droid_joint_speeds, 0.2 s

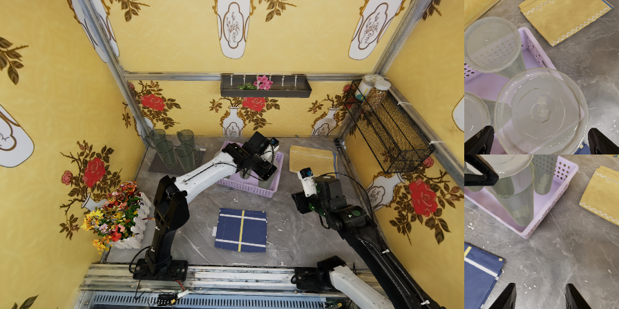R joints 20 49 46 -42 -1 1, 252 -214 197, 65 25 -72, 35 -94 -1, 46. L joints -47 117 112 -46 0 1, 377 -84 206, 43 -44 -79, -73 -69 -1, 86. Camera -120 16 883, 63 4 -78, 6 -100 -1

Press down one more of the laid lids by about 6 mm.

[0.00, 0.00, 0.00, 0.00, 0.00, 0.00, 0.50, -0.01, -0.03, -0.18, 0.14, -0.02, -0.01, 0.17]
